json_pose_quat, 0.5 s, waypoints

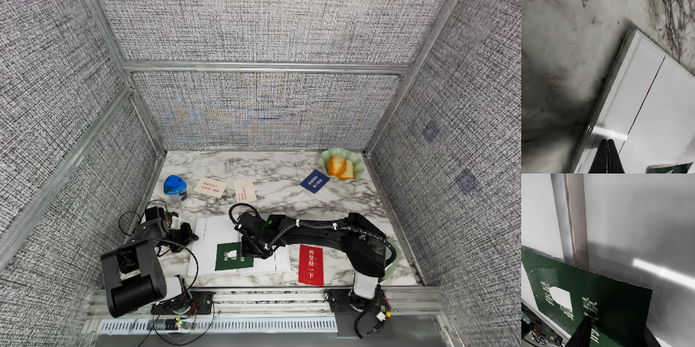R 149 81 56, 1 35 -94, 3 -94 -35, 36. L 223 296 29, 32 -49 -81, 40 -71 58, 1. Camera -141 52 868, 64 -2 -77, -2 -100 2
{"right": {"position": [0.149, 0.081, 0.056], "rotation": [0.177, -0.984, -0.016, -0.006], "gripper": 0.036}, "left": {"position": [0.223, 0.296, 0.029], "rotation": [0.291, 0.919, 0.249, 0.095], "gripper": 0.001}}

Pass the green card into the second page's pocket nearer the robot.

{"right": {"position": [0.146, 0.120, 0.058], "rotation": [0.210, -0.978, -0.002, 0.003]}, "left": {"position": [0.215, 0.294, 0.021], "rotation": [0.287, 0.921, 0.251, 0.076], "gripper": 0.000}}
